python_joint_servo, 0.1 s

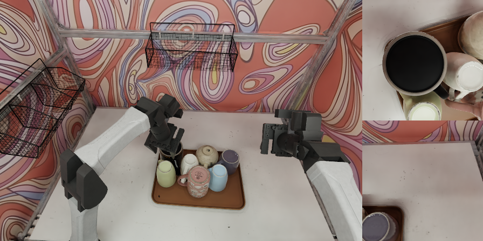R joints -1 72 73 -43 0 0, 333 -308 227, 75 0 -66, -1 -100 -1, 74. L joints -32 113 116 -77 0 -15, 324 84 172, 23 -14 -96, -31 -95 7, 73. Camera -85 -11 790, 69 5 -72, 6 -100 -1
right.servo_j([-0.010, 1.248, 1.275, -0.752, -0.006, 0.006])
right.gripper.move(0.074)
left.servo_j([-0.567, 1.979, 2.022, -1.339, 0.000, -0.267])
left.gripper.move(0.073)

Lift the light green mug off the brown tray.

left.servo_j([-0.574, 2.008, 2.019, -1.381, 0.004, -0.284])
